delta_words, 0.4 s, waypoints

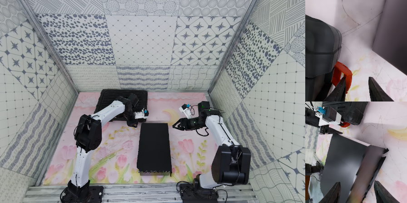R 158 722 399, -72 67 17, 68 65 34, 49. L -103 835 478, 23 97 0, 24 -6 -97, 34. Camera 894, 2 78 63, 100 -2 0

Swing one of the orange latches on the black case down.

R right 0 tipaway 0 open 1 L right 1 down 22 near 10 tipnear 3 tipleft 1 open 1
